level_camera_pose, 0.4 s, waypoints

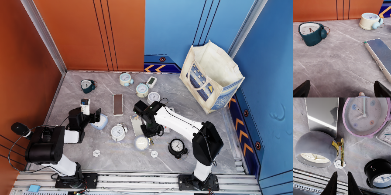R 50 854 353, 1 100 -1, 92 -1 39, 16. L -302 888 526, 15 41 90, 99 -1 -16, 94. Camera 964, 2 82 57, 100 -3 0
R512713338501600499592499539016 L425722381515541590599499484094

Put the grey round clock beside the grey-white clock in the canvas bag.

R513725338502600499593499538017
